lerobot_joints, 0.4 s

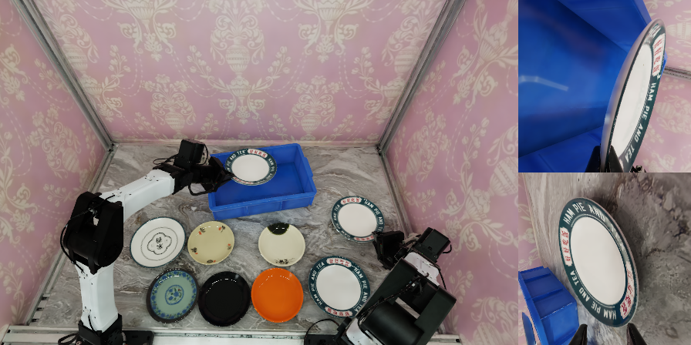R joints -45 83 35 -11 -42 43, 291 -437 69, 73 20 -65, -63 -15 -76, 31. L joints -22 118 89 -14 26 -72, 480 22 132, 44 -66 -61, 39 -47 79, 6. Camera -107 -91 886, 62 2 -78, 2 -100 -1
{"right_j1.pos": -44.8, "right_j2.pos": 82.7, "right_j3.pos": 35.2, "right_j4.pos": -10.8, "right_j5.pos": -41.5, "right_j6.pos": 43.3, "right_grip.pos": 32, "left_j1.pos": -22.2, "left_j2.pos": 117.9, "left_j3.pos": 89.2, "left_j4.pos": -14.0, "left_j5.pos": 26.0, "left_j6.pos": -71.6, "left_grip.pos": 6}

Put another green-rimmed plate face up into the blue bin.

{"right_j1.pos": -44.8, "right_j2.pos": 82.7, "right_j3.pos": 35.2, "right_j4.pos": -10.8, "right_j5.pos": -41.5, "right_j6.pos": 43.3, "right_grip.pos": 31, "left_j1.pos": -25.5, "left_j2.pos": 123.7, "left_j3.pos": 100.0, "left_j4.pos": -16.1, "left_j5.pos": 28.9, "left_j6.pos": -69.0, "left_grip.pos": 0}
